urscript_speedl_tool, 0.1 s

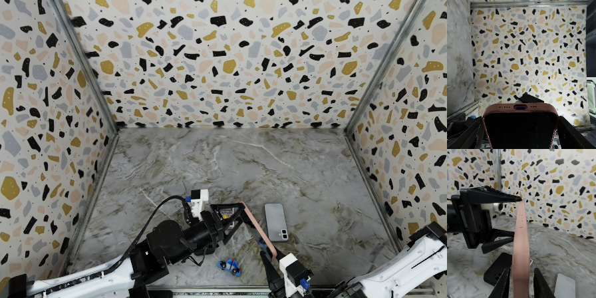R 116 602 195, -48 1 88, 87 -7 48, 25. L 46 587 286, 88 -7 47, -5 -100 -5, 74. Camera 889, 1 76 65, 100 -1 0

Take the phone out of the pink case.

speedl(in_tool([0.000, 0.000, 0.000, 0.00, 0.00, 0.00]), a=5) # right
rq_move(183) # right
speedl(in_tool([0.000, 0.000, 0.000, 0.00, 0.00, 0.00]), a=5) # left
rq_move(103) # left
